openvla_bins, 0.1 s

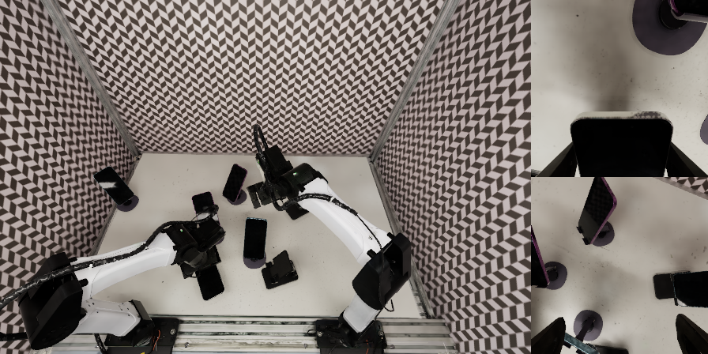R 8 46 776, -23 15 96, 91 -33 27, 98. L -202 283 799, -1 49 87, 91 -36 22, 71. Camera 869, 1 -63 -78

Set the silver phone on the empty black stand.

128 128 128 128 128 128 255 136 124 124 135 138 136 155
